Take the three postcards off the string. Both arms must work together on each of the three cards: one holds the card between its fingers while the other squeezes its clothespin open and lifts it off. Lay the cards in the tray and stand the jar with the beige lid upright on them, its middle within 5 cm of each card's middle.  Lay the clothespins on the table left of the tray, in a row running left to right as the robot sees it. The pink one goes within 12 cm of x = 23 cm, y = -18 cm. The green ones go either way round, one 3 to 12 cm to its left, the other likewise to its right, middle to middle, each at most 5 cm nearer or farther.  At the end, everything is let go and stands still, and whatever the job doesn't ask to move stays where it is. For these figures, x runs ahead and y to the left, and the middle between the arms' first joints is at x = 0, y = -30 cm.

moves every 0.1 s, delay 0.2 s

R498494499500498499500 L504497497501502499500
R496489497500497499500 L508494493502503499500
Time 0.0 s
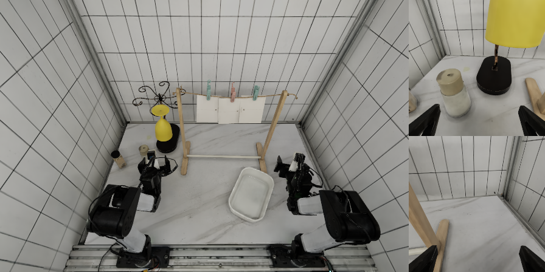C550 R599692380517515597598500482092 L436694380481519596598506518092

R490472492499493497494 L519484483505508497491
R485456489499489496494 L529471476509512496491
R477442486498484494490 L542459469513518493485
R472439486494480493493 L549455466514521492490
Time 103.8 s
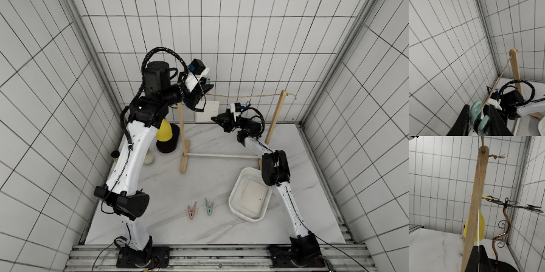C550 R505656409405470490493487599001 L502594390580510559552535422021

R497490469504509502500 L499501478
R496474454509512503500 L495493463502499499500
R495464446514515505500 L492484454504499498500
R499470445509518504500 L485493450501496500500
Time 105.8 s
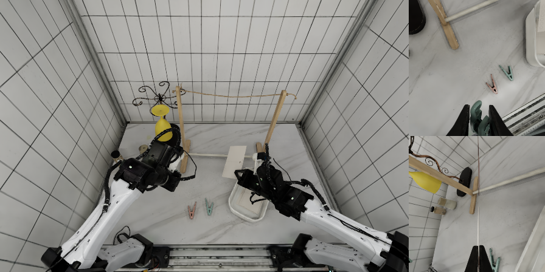C550 R533676346452559566573568493001 L468672335521593532591494459021

R532522468477517497500 L490565476471478514500
R520509480488510499500 L492545481479482510500
R510499488495506501500 L493531484485487507500
R504494494500502502500 L495515489492492504500
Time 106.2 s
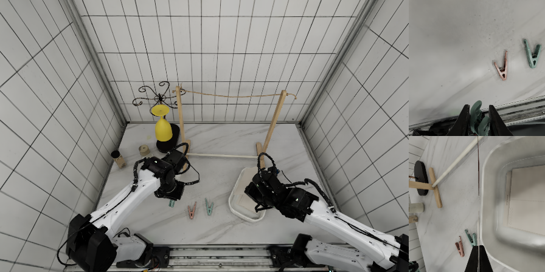C550 R543686336469579552573555460001 L466694329503600502598497480021

R501491496502501503500 L496508491495495502500
R501490498503500503500 L495505491496497502500
R500490499503500503500 L495505490497498502500
R500491499503499502500 L495505490496499502500
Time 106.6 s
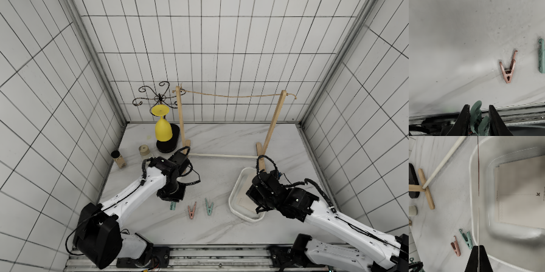C550 R544687335471581551573553457001 L466697329502600499599498486021

R500495500 L494505490496499502500
L495503491497500502500
L496501493
L497500495
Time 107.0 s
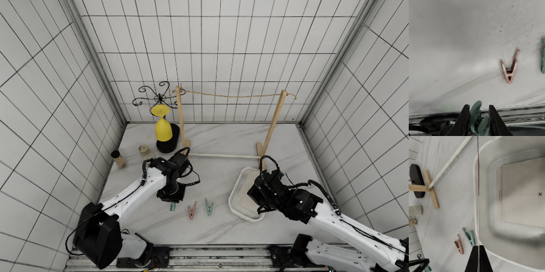C550 R544685335469579553571556458001 L465698328501600498599499487021

L498499497
L499499498
hold
hold
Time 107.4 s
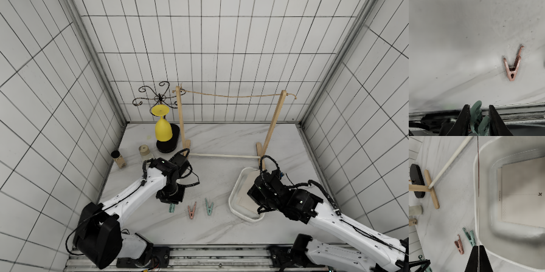C550 R544685335469579553571556458001 L464698327500600496599500487021

hold
hold
R499503500 L500504500
R499506500 L500509500
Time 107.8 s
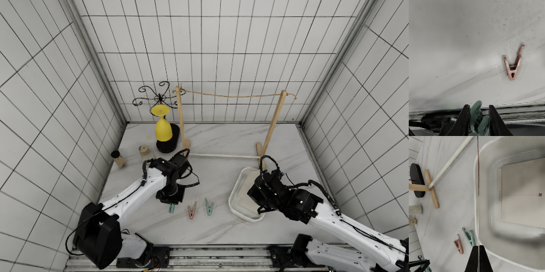C550 R544685335469579553572556459001 L464698327500600496599500487021

R499516500 L501524501
R499525500 L502535504
R499535500499501500500 L504542506
R499536500 L506540510503500498500
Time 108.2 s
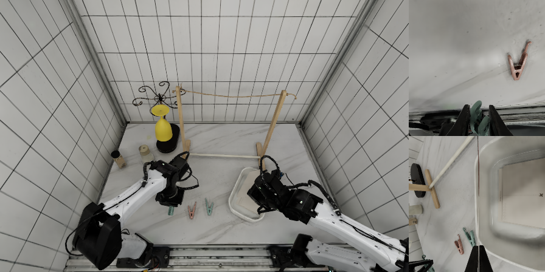C550 R544687335469579553572556459001 L463704324498600493599501487021

R497531502 L507535513504500497500
R496523502 L508524514504500497500
R496521502 L507517513504500497500
R497521502 L506513511503500498500
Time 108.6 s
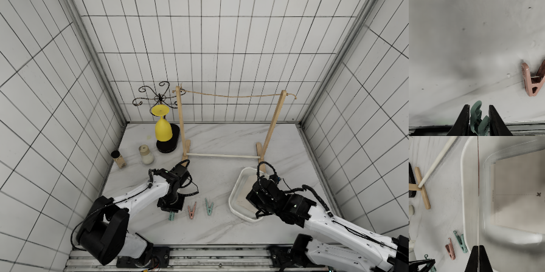C550 R544696334470580552572555458001 L463715324498600493599501487021

R499524501 L504513508
R499523500 L502513506
R499518500 L502510505
R499516500 L502508505501500499509
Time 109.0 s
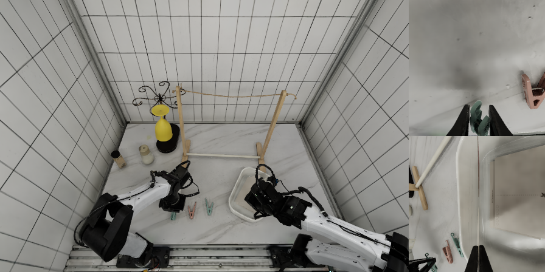C550 R544700335469579553572556459001 L464718325499600495599500487021

R500517499 L502507505
R501519499 L501507505
R502519498 L501506504
R501516498499502500514 L501505504500500500514
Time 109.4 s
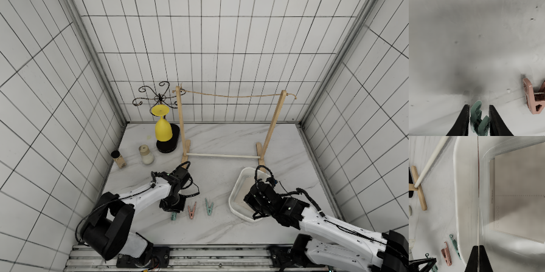C550 R543701335468578553572557459001 L464719325500600496599499487021

R501514498499502500507 L501505503500500500511
R501513498499502500529 L501504503500500500517
R502513498499502499524 L501504503500500500511
R502513497498501499516 L500503503500500500507
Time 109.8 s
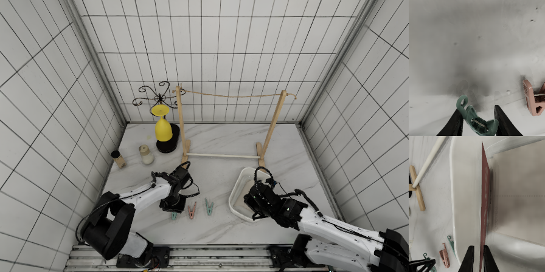C550 R543703335468578554571557459014 L464720326500600496599499487035

R503512497 L500502502
R503512497
R503512497
R502511497498501499528
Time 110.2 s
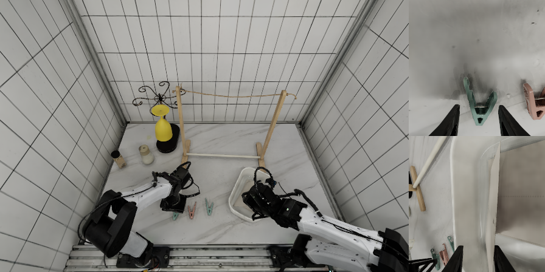C550 R543703336468578554571557460033 L465721326500600496599499487044

R501506498499501500528
R500502500500501501515
hold
hold
